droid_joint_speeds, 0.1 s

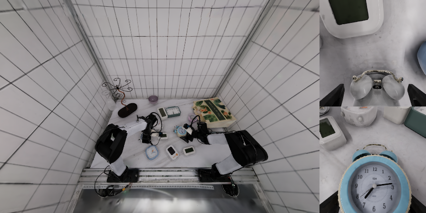R joints 10 95 27 19 -37 -34, 301 -147 26, 40 68 -61, 86 -51 0, 93. L joints -31 102 62 -51 -1 63, 258 153 37, 0 0 -100, -100 7 0, 92. Camera -54 60 800, 65 0 -76, 0 -100 0

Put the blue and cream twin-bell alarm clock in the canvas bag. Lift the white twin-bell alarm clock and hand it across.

[0.01, 0.00, 0.02, -0.07, 0.01, -0.01, 0.04, 0.00, -0.01, -0.01, 0.02, 0.00, 0.02, 0.04]
